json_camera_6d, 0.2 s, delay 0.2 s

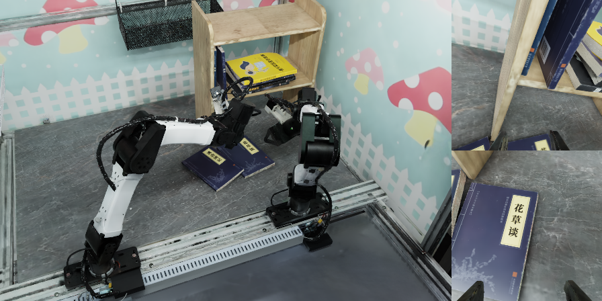R 167 -53 1442, -50 23 84, 71 -44 55, 66. L -8 -125 1356, -17 -43 89, 93 -37 0, 32. Camera 1018, 1 -75 -66
{"right": {"position": [0.167, -0.053, 1.442], "rotation": [-0.489, -0.870, -0.055, 0.715, -0.436, 0.547], "gripper": 0.066}, "left": {"position": [-0.008, -0.125, 1.356], "rotation": [-0.327, -0.826, -0.460, 0.929, -0.370, 0.004], "gripper": 0.032}}

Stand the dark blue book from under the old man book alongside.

{"right": {"position": [0.127, -0.034, 1.418], "rotation": [-0.539, -0.808, -0.238, 0.478, -0.526, 0.703], "gripper": 0.083}, "left": {"position": [-0.040, -0.055, 1.350], "rotation": [-0.522, -0.846, -0.113, 0.853, -0.522, -0.033], "gripper": 0.037}}
